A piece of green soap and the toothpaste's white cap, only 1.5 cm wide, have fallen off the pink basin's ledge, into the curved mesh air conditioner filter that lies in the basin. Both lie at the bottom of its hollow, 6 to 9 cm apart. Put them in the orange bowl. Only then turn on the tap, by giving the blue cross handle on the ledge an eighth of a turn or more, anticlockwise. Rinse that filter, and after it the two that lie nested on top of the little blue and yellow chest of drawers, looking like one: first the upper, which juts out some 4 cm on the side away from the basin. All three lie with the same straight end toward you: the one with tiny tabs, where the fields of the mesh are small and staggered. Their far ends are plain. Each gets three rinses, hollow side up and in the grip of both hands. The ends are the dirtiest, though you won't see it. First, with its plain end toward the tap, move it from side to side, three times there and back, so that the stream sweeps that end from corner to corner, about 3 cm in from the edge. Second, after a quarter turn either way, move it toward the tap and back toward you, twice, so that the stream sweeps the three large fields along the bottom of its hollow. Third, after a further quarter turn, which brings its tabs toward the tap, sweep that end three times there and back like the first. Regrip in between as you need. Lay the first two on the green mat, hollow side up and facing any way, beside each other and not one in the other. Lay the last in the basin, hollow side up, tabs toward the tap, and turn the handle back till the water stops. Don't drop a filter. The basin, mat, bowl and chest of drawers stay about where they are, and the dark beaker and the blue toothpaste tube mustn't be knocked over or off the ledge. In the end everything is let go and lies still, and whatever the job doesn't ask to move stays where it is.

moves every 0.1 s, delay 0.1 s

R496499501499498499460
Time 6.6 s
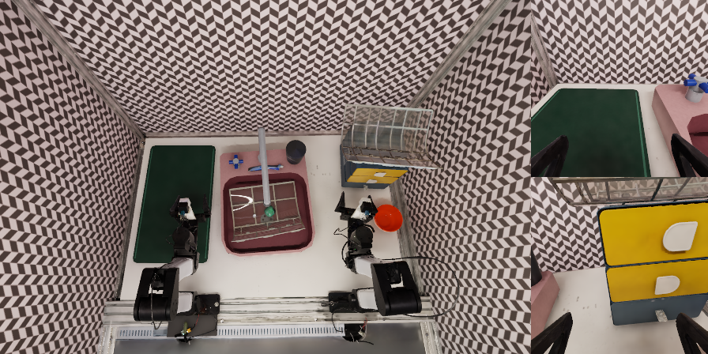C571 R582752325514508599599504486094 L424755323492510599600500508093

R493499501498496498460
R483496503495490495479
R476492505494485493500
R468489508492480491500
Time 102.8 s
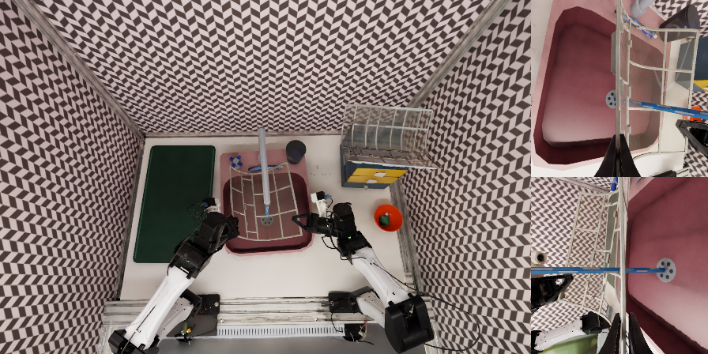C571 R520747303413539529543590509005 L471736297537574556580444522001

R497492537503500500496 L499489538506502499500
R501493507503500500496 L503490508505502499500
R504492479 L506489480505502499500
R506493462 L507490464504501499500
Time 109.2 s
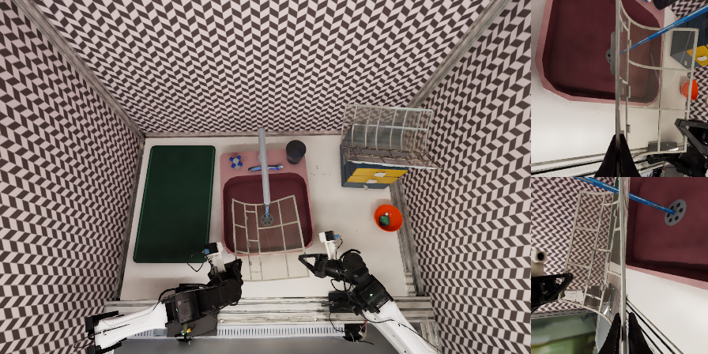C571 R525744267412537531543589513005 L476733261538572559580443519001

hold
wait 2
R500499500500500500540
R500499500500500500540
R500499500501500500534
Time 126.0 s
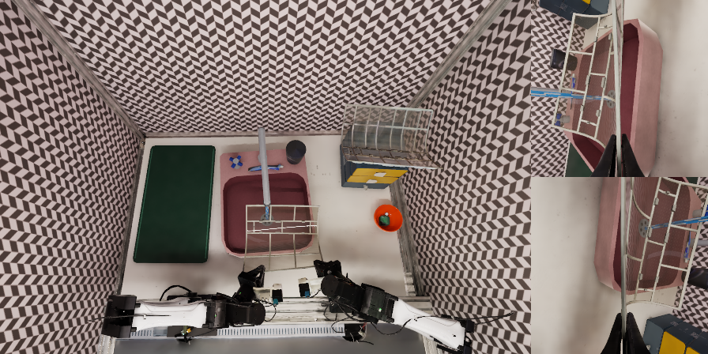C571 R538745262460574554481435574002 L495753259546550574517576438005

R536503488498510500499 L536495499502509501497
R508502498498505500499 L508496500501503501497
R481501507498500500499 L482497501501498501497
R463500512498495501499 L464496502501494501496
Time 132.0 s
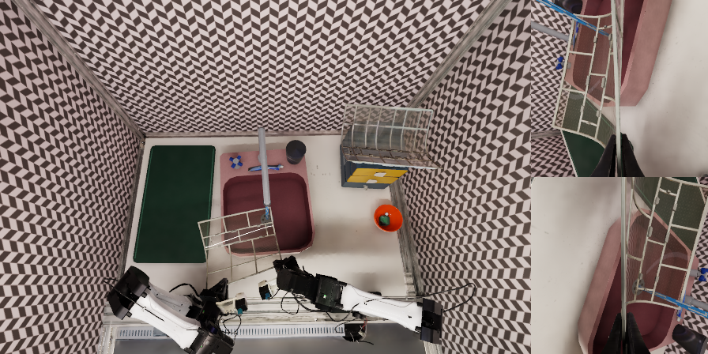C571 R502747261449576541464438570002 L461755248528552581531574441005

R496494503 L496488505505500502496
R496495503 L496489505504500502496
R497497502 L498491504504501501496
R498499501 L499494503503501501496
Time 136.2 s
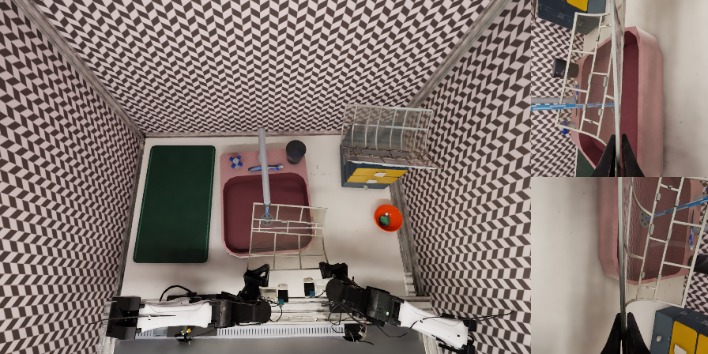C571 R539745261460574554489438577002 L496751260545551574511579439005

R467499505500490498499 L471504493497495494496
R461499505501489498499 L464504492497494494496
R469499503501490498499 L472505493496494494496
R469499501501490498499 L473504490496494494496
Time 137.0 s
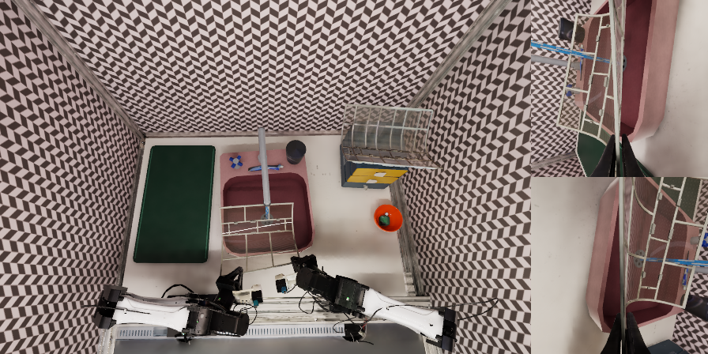C571 R515746265453574548478438575002 L472751257533550580518580443005

R473499495501491498499 L477503483495493493496
R473497494501491498499 L477502482495493493496
R476497495501491498499 L479501485495492492496
R479497497502492498499 L482501488495492492496
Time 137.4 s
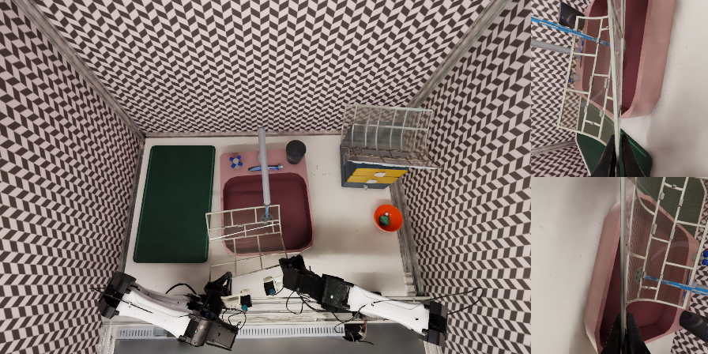C571 R506746263451575544473439574002 L464751253530550581520580444005

R484497498502493499499 L487501490494493491496
R494498499502495499499 L497501494494495492496
R503498501502497498499 L505502498494496492496
R508498501501498498499 L510503499494498492496
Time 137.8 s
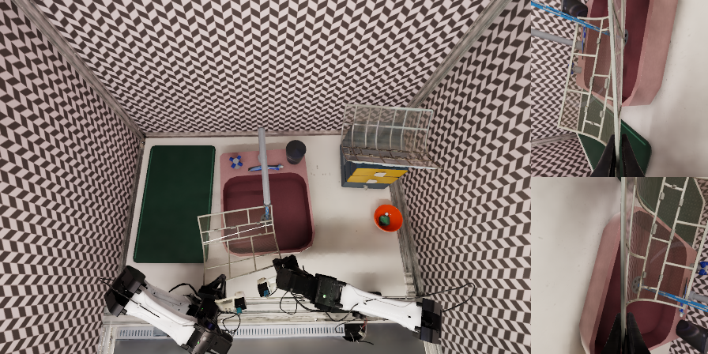C571 R502746263449575543470438573002 L460751251528549583522581445005

R510499501 L514503500494499492496
R512500500 L515504499494500493496
R513500499501499498499 L516504499494500493496
R512502498 L515505497494500493496
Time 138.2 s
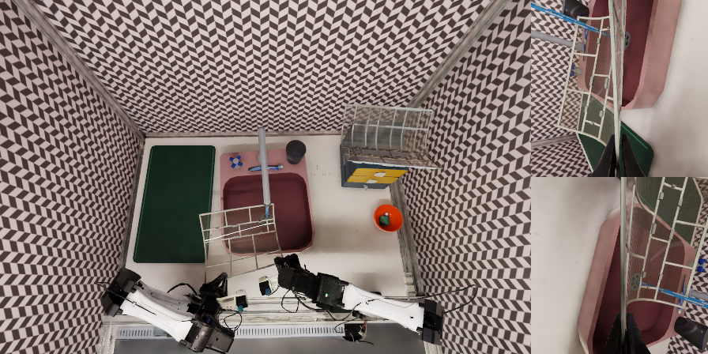C571 R503745264450574544471438573002 L461750252528549583522581445005

R510502498 L513505496494500493496
R507503497500498498499 L510506495494499493496
R506503497500498498499 L509506494494499493496
R505503497500498498499 L508506494494499493496
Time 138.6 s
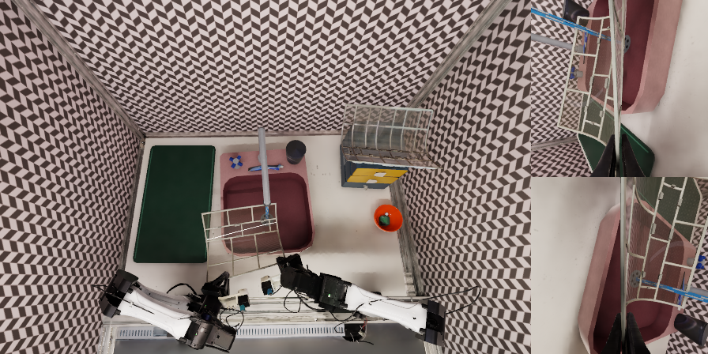C571 R505745264450574545472437573002 L462750253529549582522581445005

R505503497500498498499 L508506494494499493496
R505503498500498498499 L508506495494499493496
R504502498500498498499 L507506495494499494496
R503502498500498498499 L505505496495499495496
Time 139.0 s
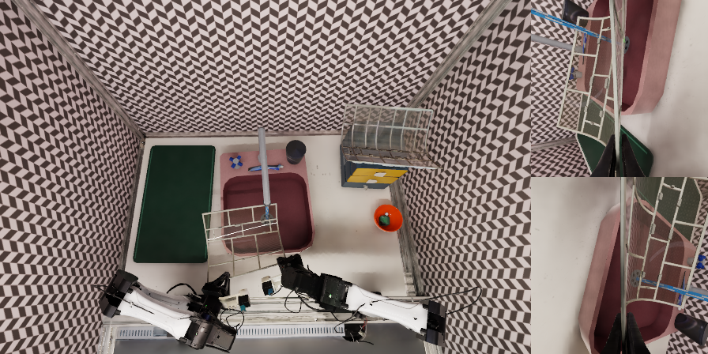C571 R505745264450574545472437573002 L463750253530549582522580444005

R501502499500498498499 L504504496496499495496
L502503498497499496496
L501502499498499497496
hold
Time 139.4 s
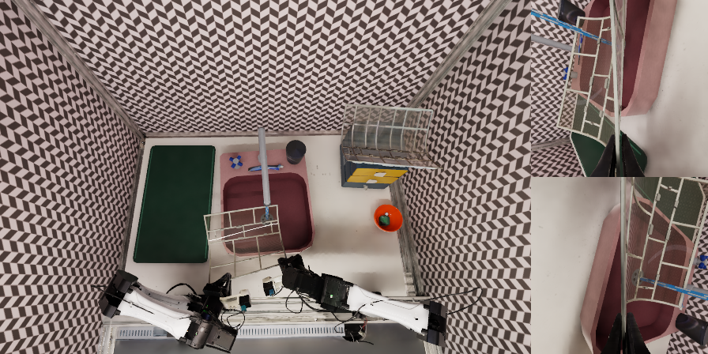C571 R506745263450575544471438573002 L464751252530551580525577442005

hold
hold
hold
hold
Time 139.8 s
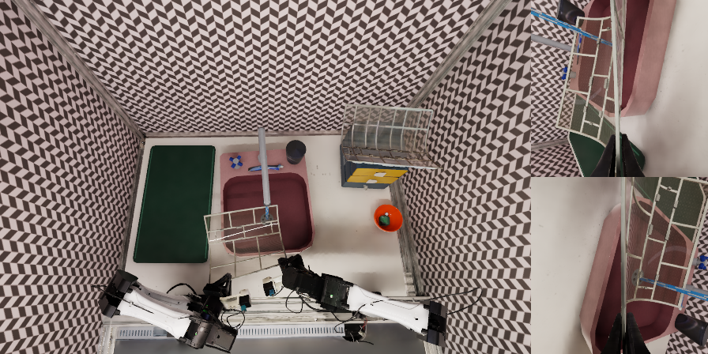C571 R506746263450575544470438572002 L464752252531551580525577441005

hold
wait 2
R500500500500500500540
R500500500500500500540
R500499500500500500536
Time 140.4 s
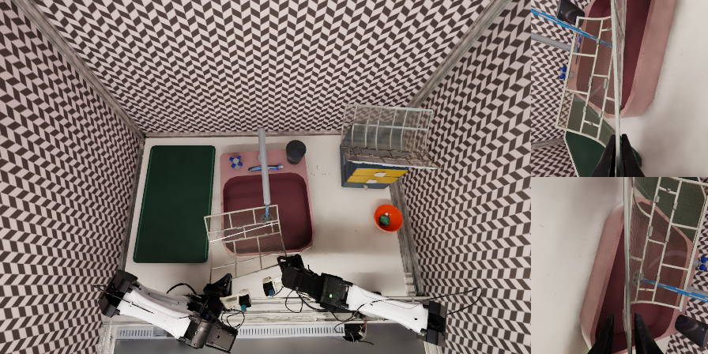C571 R506746263450576543469439572028 L465751251533551580530574441005

R501497502501501501511 L495502500501502508496
R502496502501502501506 L494504500501502509496
R502496502 L494504500501502509496
R501496502 L494503500500502507496
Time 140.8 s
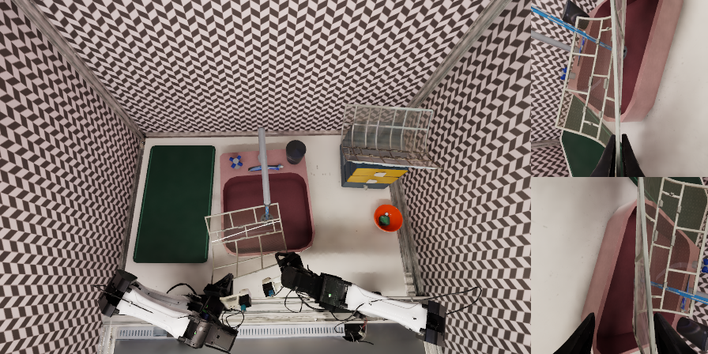C571 R506747263450576542468439573051 L466751252534549580533574441005

R501497501 L495503500499501506496
R505490498 L497503499499501504496
R510484494 L499503499
R519475492 L497501503
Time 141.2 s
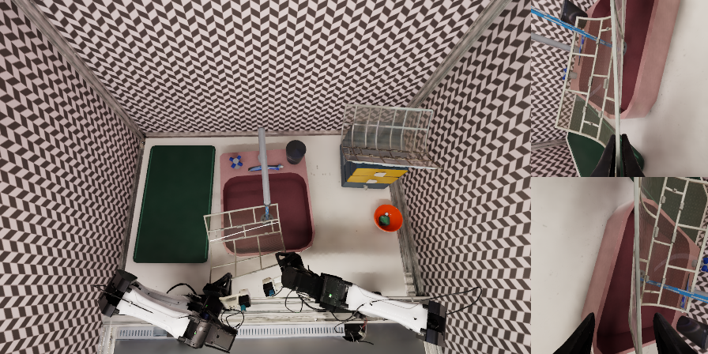C571 R507746263451576542468439573051 L465751252532550580528576442005

R526467493501502500500 L495500509499499501496
R527467495501503500500 L495499511
R533473501502505498500 L492499519501499501496
R538482508502506496500 L490499525503500503496
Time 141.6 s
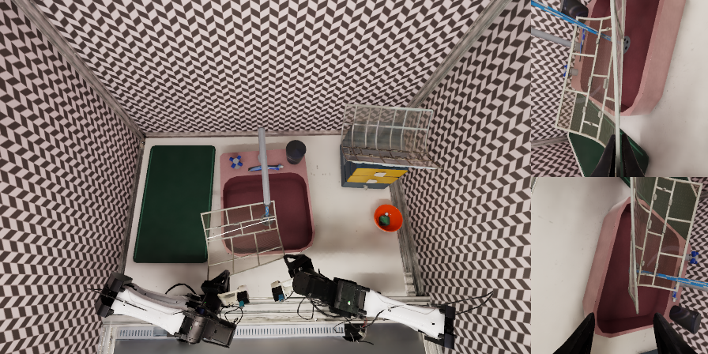C571 R513736260449574544471437572051 L462750255530551581528576442005

R543485513502507495500 L487499531504500504496
R532487512502506496500 L496499521503503503496
R531486511502504497500 L501497521504506503496
R532486512502503496500 L503498524503507504496
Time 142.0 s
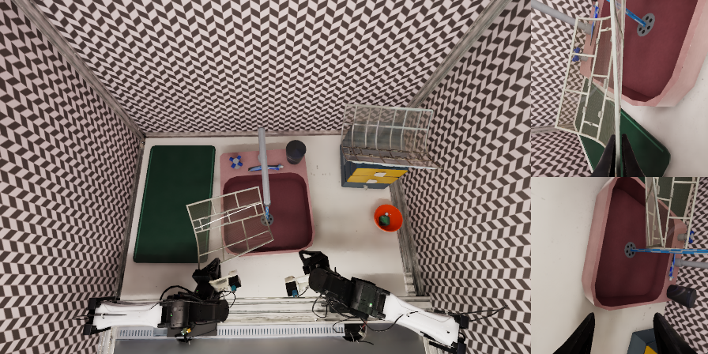C571 R524732264454574549475437573051 L454749264522550584530578446005

R539484516502504496500 L497496532504505502496
R529485510502502497500 L505492525504508500496
R527486508502500497500 L508491523505513499496
R528487508501500497500 L506490524507515496496
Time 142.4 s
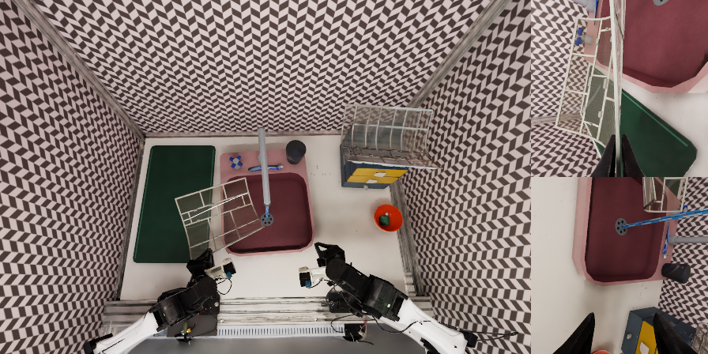C571 R536727269460573555481435573051 L446751273513552585528580447005

R535484513502502497500 L496490528508512495496
R525486509 L505488523509514495496
R521488509502498498500 L508486522510518494496
R521491513501499498500 L505485524512519493496
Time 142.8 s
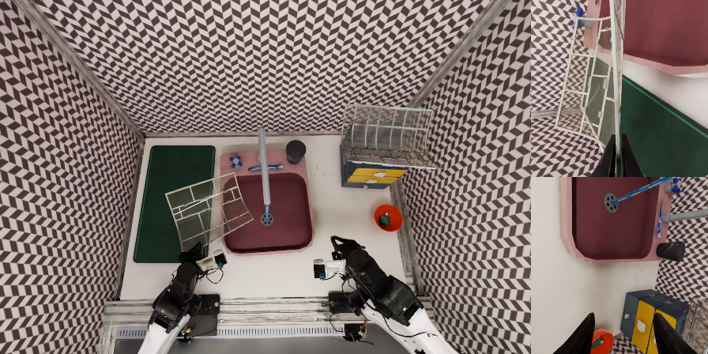C571 R548723274467573560486433573051 L438752278510553584528580447005

R528489519502502499500 L491486529512516493496
R518489514502500499500 L500486524513517495496
R514490515503498499500 L504483525514520496496
R514492519503498500500 L500482526516520497496
